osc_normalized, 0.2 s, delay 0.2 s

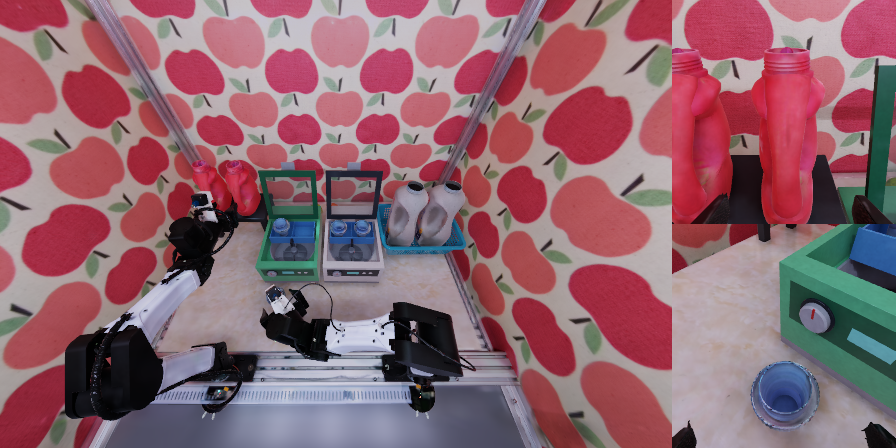R 167 133 132, 68 58 -45, 65 -76 0, 93. L 433 328 307, 100 -3 -1, -3 -100 0, 68. Camera -52 -55 797, 64 0 -77, 0 -100 0

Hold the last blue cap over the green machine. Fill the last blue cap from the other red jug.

[0.001, 0.002, -0.003, -0.004, 0.001, -0.002, -0.99, 0.000, 0.000, 0.000, 0.000, 0.000, 0.000, -0.44]
